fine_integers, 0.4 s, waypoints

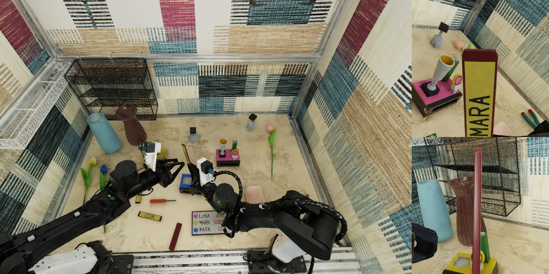R 278 -9 229, 81 58 9, 59 -80 -14, 3. L 273 34 258, 59 -79 -16, -63 -57 52, 42. Camera -116 -60 887, 62 -1 -78, -3 -100 -1
27789,-886,22854,-17609,-4371,-18413,327,27273,3380,25842,18559,-3532,11854,4151

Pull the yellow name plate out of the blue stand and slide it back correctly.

27790,-888,22857,-17608,-4369,-18414,0,29521,795,26008,18263,-3461,12167,4182
